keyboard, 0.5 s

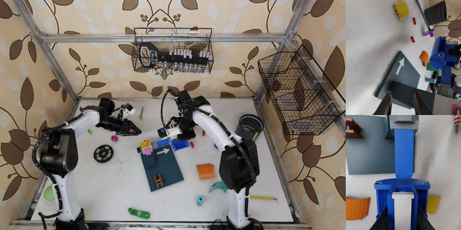R 12 737 468, -29 95 7, -33 -17 93, 32. L -184 776 521, 83 56 -1, 52 -78 -35, 28. Camera 901, -1 78 63, 100 2 0

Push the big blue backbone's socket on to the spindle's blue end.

R> f1 x32
